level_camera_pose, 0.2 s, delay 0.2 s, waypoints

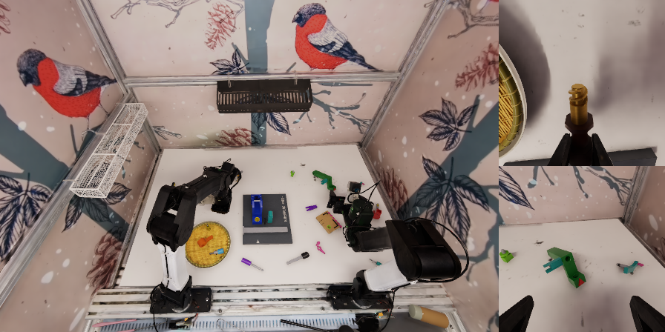R 382 778 487, 11 29 95, 99 0 -12, 89. L -123 835 447, -3 100 2, 13 -1 99, 20. Camera 883, -1 77 64, 100 1 0
R596694372511529595599500488089 L469709362497600502513499599020

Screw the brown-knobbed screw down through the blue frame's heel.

L469709362497600501514499599000
